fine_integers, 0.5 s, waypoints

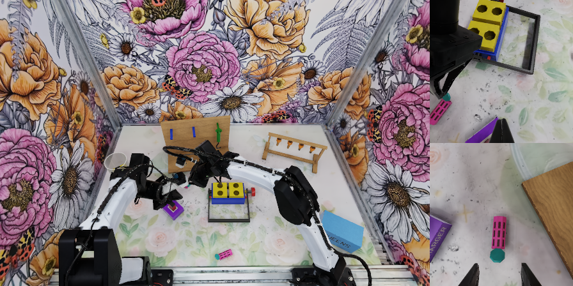R 356 156 84, 19 60 -77, 96 -29 1, 38. L 243 191 139, 15 -68 -72, -98 -21 0, 0. Camera -134 67 880, 65 -1 -76, -1 -100 0
35586,15599,8377,-21153,-15763,-7625,3818,24254,19072,13904,19770,-15917,8005,0

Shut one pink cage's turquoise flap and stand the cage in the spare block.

36189,17431,5719,-21212,-15524,-7782,3811,24276,19072,13903,19769,-15923,8019,0
